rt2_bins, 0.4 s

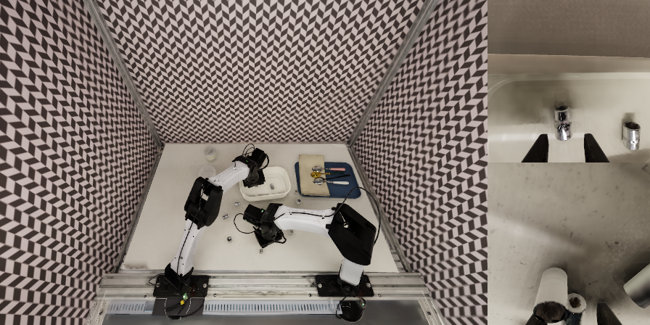R 162 -32 13, -1 -2 -100, 39 -92 1, 38. L 437 9 38, 28 -19 -94, 15 -96 24, 28. Camera -111 55 882, 63 1 -78, 0 -100 -2

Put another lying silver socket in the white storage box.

0 128 128 127 128 128 128 255 97 155 187 144 128 73 173
